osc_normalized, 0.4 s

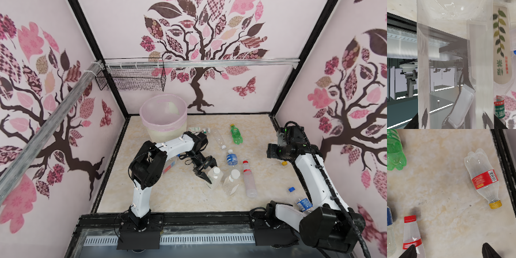R 267 -359 188, 50 -10 -86, -20 -98 0, 66. L 164 -39 149, -61 -62 -49, 70 -71 3, 55. Camera -153 53 868, 66 0 -75, -2 -100 -1

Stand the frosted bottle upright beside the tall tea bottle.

[0.000, 0.000, 0.000, 0.000, 0.000, 0.000, -0.49, 0.011, 0.001, -0.140, 0.009, -0.006, 0.006, -0.12]
